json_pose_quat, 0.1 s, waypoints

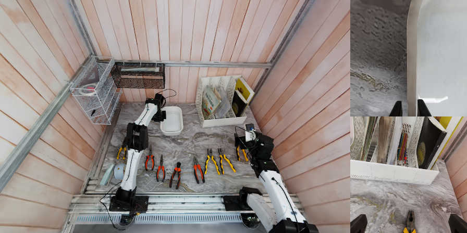R 316 -335 201, 93 -5 -37, 5 -97 24, 89. L 526 164 50, 22 -11 -97, 3 -99 12, 15. Camera -121 73 892, 63 -1 -78, -1 -100 1
{"right": {"position": [0.316, -0.335, 0.201], "rotation": [0.087, 0.822, 0.087, 0.556], "gripper": 0.089}, "left": {"position": [0.526, 0.164, 0.050], "rotation": [0.059, 0.992, 0.023, 0.110], "gripper": 0.015}}

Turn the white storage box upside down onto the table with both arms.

{"right": {"position": [0.326, -0.285, 0.221], "rotation": [0.102, 0.706, 0.244, 0.657], "gripper": 0.090}, "left": {"position": [0.526, 0.164, 0.070], "rotation": [0.056, 0.992, 0.026, 0.112], "gripper": 0.005}}
